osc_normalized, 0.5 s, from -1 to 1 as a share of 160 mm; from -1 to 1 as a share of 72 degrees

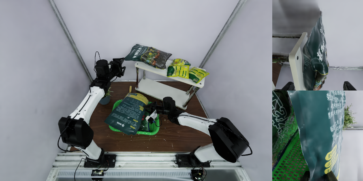R 313 -5 154, 32 88 -35, 24 28 93, 19. L 516 151 413, 85 -52 -3, 4 1 100, 65. Camera -49 62 792, 65 0 -76, 0 -100 -1

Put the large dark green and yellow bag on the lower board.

[0.002, -0.002, -0.002, 0.002, 0.000, 0.004, 1.00, 0.000, 0.000, 0.000, 0.000, 0.000, 0.000, -0.39]
